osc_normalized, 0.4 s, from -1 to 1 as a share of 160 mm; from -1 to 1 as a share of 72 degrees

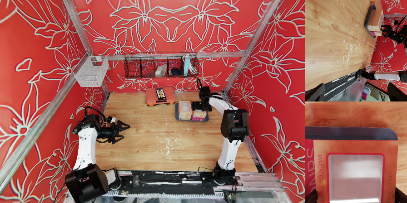R 461 -303 86, 35 -3 -94, -13 -99 -2, 93. L 223 234 212, 29 -77 -57, 24 -52 82, 92. Camera -135 55 868, 67 1 -74, -3 -100 -4

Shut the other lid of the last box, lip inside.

[-0.226, -0.034, 0.277, 0.005, 0.003, 0.001, -1.00, 0.000, 0.000, 0.000, 0.000, 0.000, 0.000, -0.99]
